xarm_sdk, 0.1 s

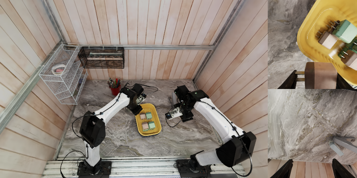R 263 -245 183, 11 -9 -99, 96 28 8, 72. L 326 53 144, 15 -16 -98, -73 -68 0, 62. Camera -83 71 880, 63 -2 -77, -2 -100 0
right.set_servo_cartesian([262.9, -244.7, 182.8, 175.3, 6.9, 105.8])
right.set_gripper_position(659)
left.set_servo_cartesian([326.3, 52.6, 143.8, 179.9, -12.7, -46.9])
left.set_gripper_position(564)

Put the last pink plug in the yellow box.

right.set_servo_cartesian([251.3, -246.6, 180.9, 176.7, 6.5, 107.0])
right.set_gripper_position(649)
left.set_servo_cartesian([328.1, 6.5, 142.2, 179.5, -15.2, -74.2])
left.set_gripper_position(190)
